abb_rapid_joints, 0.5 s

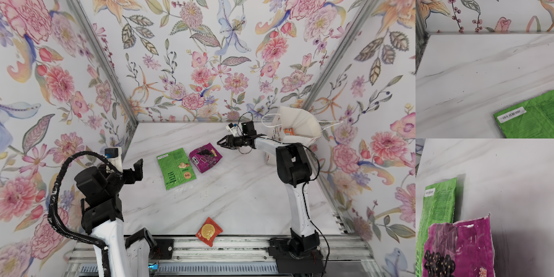R joints 16 136 98 -9 -55 24, 497 -19 75, 15 90 -42, 35 -44 -83, 51. L joints 32 40 40 -23 30 13, 267 375 259, 94 0 -34, 0 -100 0, 94. Camera -61 59 799, 64 0 -77, 0 -100 0
T_ROB_R: MoveAbsJ [16.1,135.9,98.4,-9.5,-54.8,24.1], vmax, fine, tool0;
T_ROB_R: g_MoveTo 50.8;
T_ROB_L: MoveAbsJ [31.9,40.4,39.9,-23.1,29.6,12.6], vmax, fine, tool0;
T_ROB_L: g_MoveTo 94.0;

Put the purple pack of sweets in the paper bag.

T_ROB_R: MoveAbsJ [16.5,138.6,96.8,-4.4,-56.8,26.7], vmax, fine, tool0;
T_ROB_R: g_MoveTo 51.9;
